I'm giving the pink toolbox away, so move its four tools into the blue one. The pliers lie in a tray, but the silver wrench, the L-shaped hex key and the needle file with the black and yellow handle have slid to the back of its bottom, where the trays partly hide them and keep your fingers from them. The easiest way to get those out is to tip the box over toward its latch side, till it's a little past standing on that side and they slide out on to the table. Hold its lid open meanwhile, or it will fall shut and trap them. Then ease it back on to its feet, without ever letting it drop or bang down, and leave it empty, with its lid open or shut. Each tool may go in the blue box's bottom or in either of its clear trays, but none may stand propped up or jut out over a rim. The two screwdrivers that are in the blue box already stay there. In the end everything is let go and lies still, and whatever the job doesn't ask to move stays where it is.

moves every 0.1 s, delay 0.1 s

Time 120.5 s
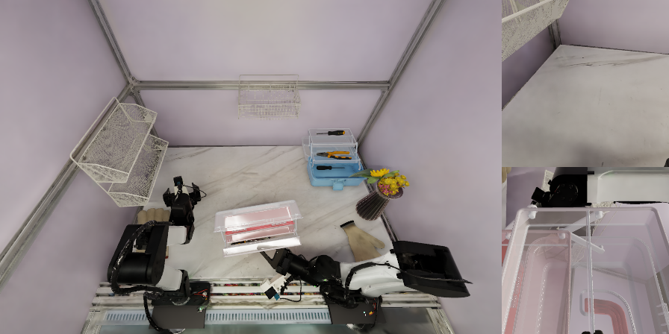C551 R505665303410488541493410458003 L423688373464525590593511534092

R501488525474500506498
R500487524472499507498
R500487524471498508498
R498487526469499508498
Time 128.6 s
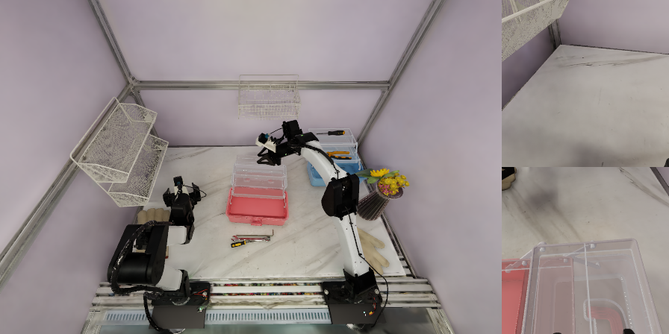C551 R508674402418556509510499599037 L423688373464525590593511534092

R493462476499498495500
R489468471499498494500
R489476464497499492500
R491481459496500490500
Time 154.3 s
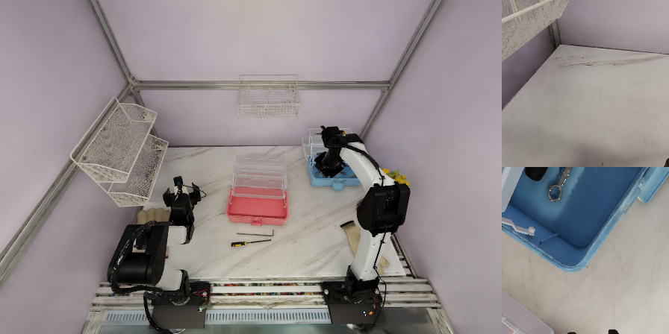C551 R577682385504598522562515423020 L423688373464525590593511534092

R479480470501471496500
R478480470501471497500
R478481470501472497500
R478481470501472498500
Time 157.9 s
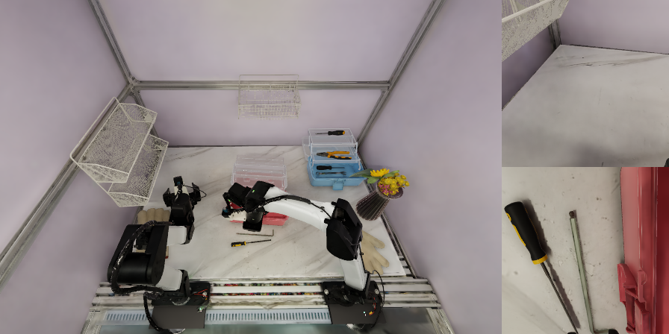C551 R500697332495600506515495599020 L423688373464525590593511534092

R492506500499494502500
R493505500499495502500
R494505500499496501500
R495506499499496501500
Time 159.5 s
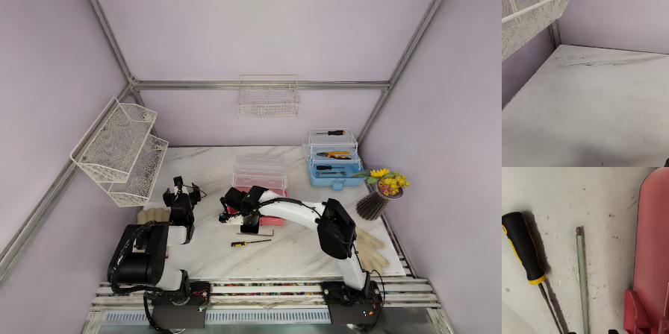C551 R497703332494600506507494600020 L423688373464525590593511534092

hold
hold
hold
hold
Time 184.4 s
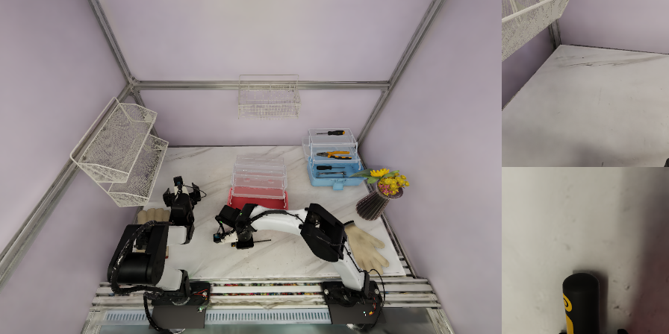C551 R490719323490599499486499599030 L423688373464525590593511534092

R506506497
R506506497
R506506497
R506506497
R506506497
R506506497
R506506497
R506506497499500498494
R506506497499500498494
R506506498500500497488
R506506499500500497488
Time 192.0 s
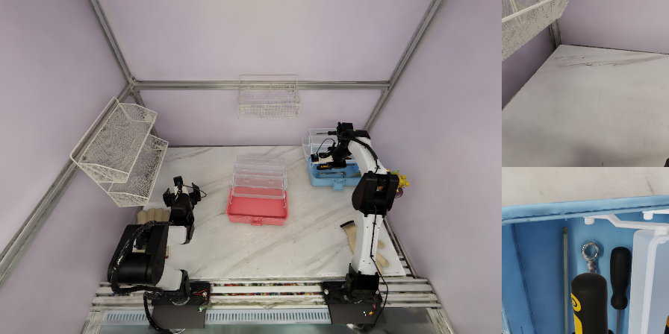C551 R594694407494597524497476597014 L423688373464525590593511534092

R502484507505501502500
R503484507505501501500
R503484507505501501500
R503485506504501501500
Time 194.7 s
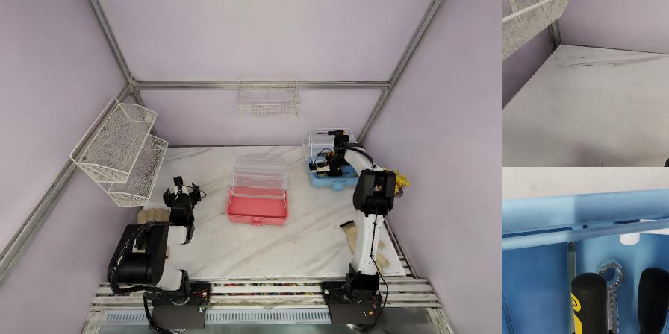C551 R595710408492596526499474597014 L423688373464525590593511534092

R503511505
R502512503
R502512503
R501513503
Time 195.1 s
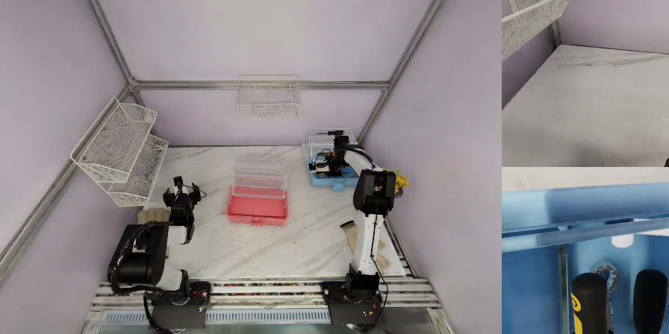C551 R595711409492596528499472596014 L423688373464525590593511534092

R501516502
R501519501
R501516501
R501515500
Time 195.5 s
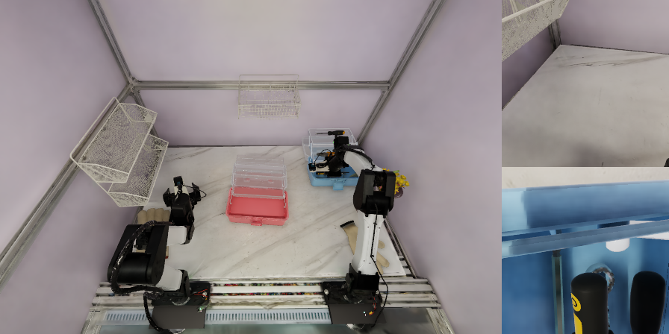C551 R595712410492595530499470595014 L423688373464525590593511534092

R501515499498499500514
R501516498498499500511
R501515498498499500506
R501515498
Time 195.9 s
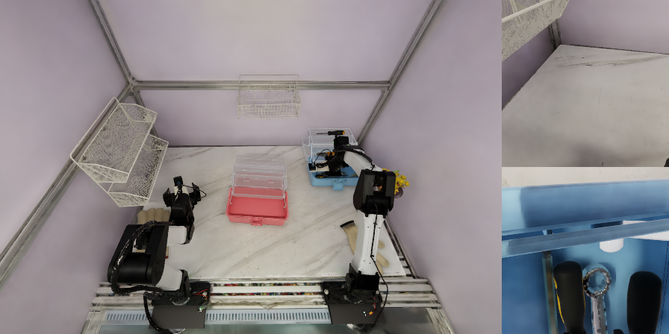C551 R595712410493595530499469595025 L423688373464525590593511534092

R501514498
R501511498
R501506499
R501502500
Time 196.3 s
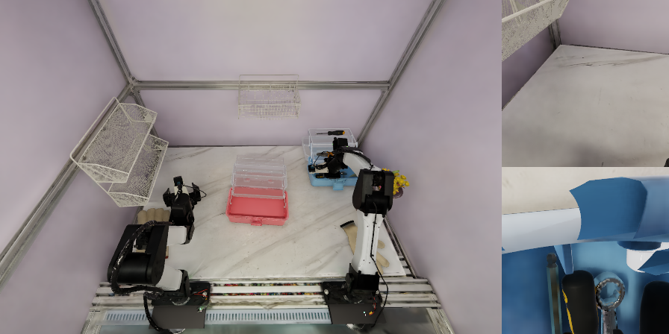C551 R595715410492595529498471596025 L423688373464525590593511534092

R502502499
R502502499
R501502499
R501502499
R501502499
R502502499
R501502499
R501502499
R501502499
R501502499
R501502499
R500494499
R500487499
R500474498
R499460499
R498447501
R497439501
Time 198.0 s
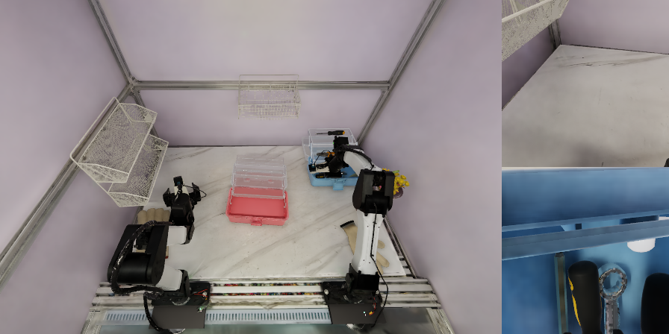C551 R596712409493596526498473596025 L423688373464525590593511534092

R496436500
R495435497
R492436493
R489439490
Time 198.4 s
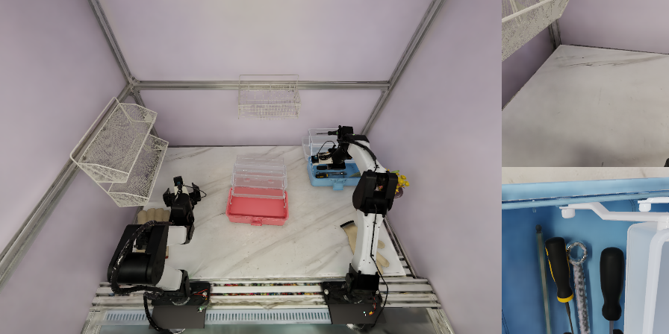C551 R596698411493595529498471596025 L423688373464525590593511534092

R482446485500500501513
R476451481499500501513
R467459477498500501522
R462458477500501502515
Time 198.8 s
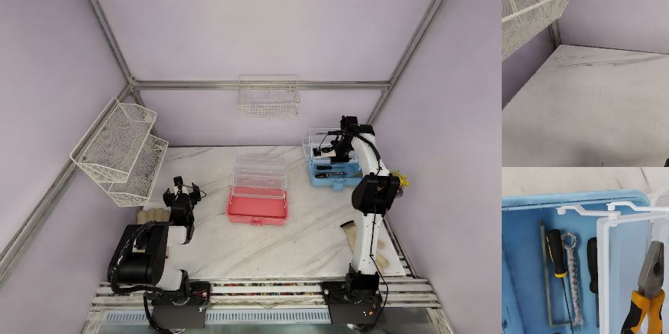C551 R593685409494596529497471596040 L423688373464525590593511534092

R467461479502501502516
R473457482504502502508
R484457487506503502500
R491461491507503502500
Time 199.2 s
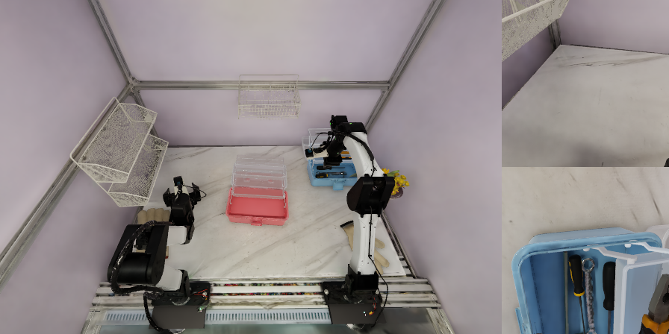C551 R584683404494597524496476597059 L423688373464525590593511534092

R494464494507502502500
R494466495507502502500
R494467495507501502500
R494467496507501502500
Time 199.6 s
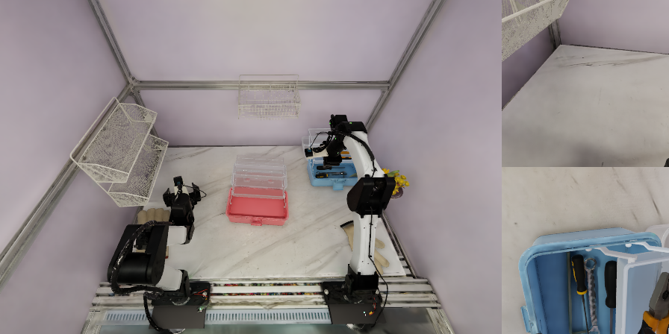C551 R584681404494597524497476597059 L423688373464525590593511534092

R494470496506500502500
R495478497505500501500
R496488499
R498496501
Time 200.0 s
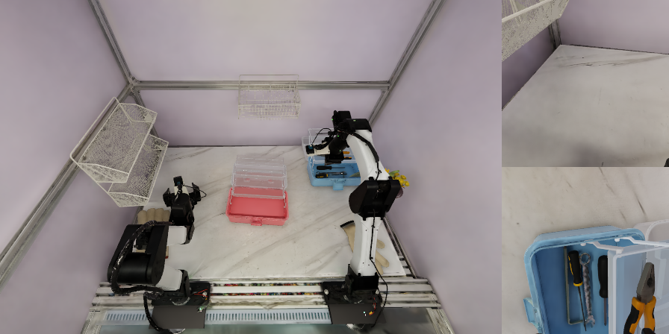C551 R583674402494596529498471596059 L423688373464525590593511534092

R499501502
R500503502
R500503502
R500503502
R500502502
R500502502
R500502502
R500502502
R500502501
R500502501
R500502501
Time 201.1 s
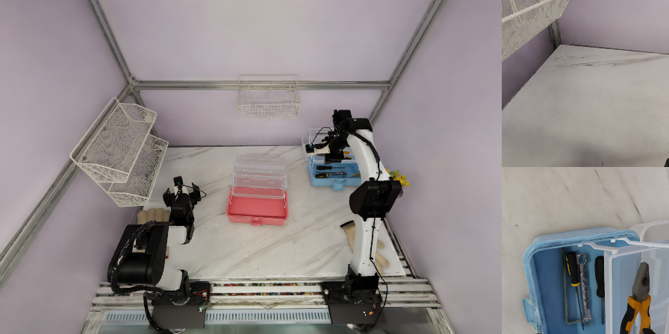C551 R582673402493595530498470595059 L423688373464525590593511534092

R500503500
R500503500
R500503500
R500503500
R500503499
R500503499
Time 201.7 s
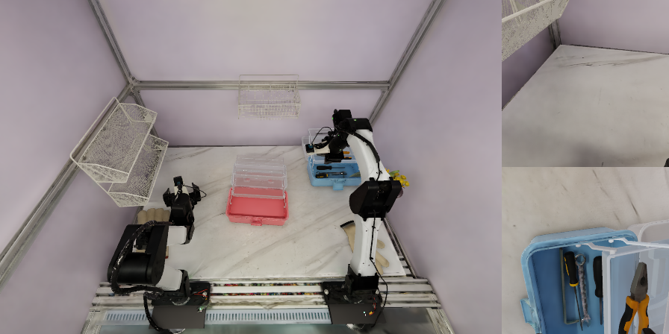C551 R582673403493595531498469595059 L423688373464525590593511534092

R500503499
R500503499
R500503499
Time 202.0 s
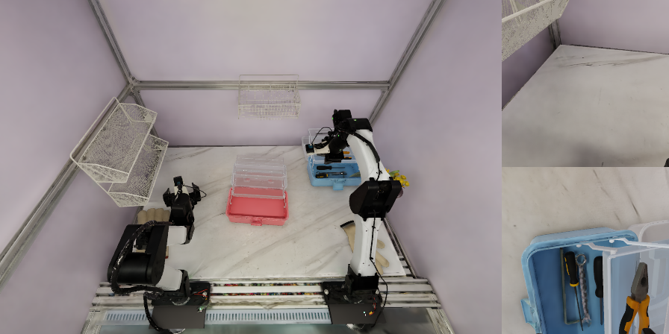C551 R582673402493595530498469595059 L423688373464525590593511534092

done
